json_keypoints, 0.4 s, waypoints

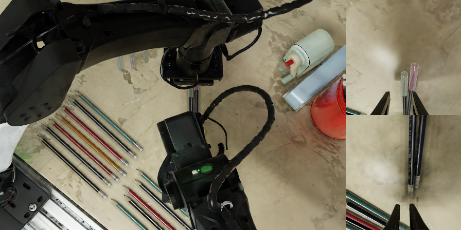R 208 17 27, 5 7 -100, 61 -79 -3, 15. L 360 132 35, -9 -3 -100, 60 -80 -3, 30. Camera 150 14 756, 19 14 -97, 61 -79 0
{"right": {"points": [202.6, 8.1, 146.9, 197.5, 30.8, 27.8, 219.1, 2.9, 26.8]}, "left": {"points": [371.8, 135.9, 154.0, 375.2, 112.5, 33.8, 345.6, 152.2, 35.4]}}

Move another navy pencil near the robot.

{"right": {"points": [202.9, 8.3, 146.8, 198.1, 31.0, 27.8, 219.1, 3.7, 26.8]}, "left": {"points": [372.4, 136.2, 158.2, 377.6, 110.8, 38.3, 347.5, 150.7, 39.0]}}
